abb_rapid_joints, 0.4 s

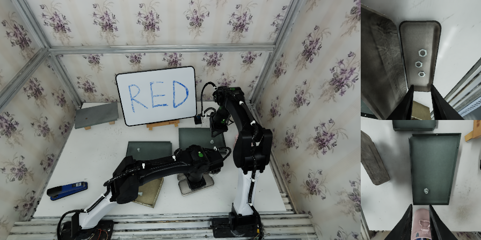R joints 4 117 111 -85 -11 -85, 377 -236 153, -2 21 -98, 100 0 -2, 27. L joints -71 138 126 -78 -3 2, 170 -132 60, 7 2 -100, -95 -31 -7, 28. Camera -146 -66 863, 65 -2 -76, -2 -100 0
T_ROB_R: MoveAbsJ [3.7,117.2,110.9,-84.9,-11.4,-85.0], vmax, fine, tool0;
T_ROB_R: g_MoveTo 27.4;
T_ROB_L: MoveAbsJ [-71.0,137.7,125.8,-77.5,-3.5,2.4], vmax, fine, tool0;
T_ROB_L: g_MoveTo 27.9;

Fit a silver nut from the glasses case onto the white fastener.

T_ROB_R: MoveAbsJ [3.6,117.3,110.6,-84.5,-11.3,-84.9], vmax, fine, tool0;
T_ROB_R: g_MoveTo 28.2;
T_ROB_L: MoveAbsJ [-71.0,138.0,125.8,-78.0,-3.5,2.5], vmax, fine, tool0;
T_ROB_L: g_MoveTo 26.8;
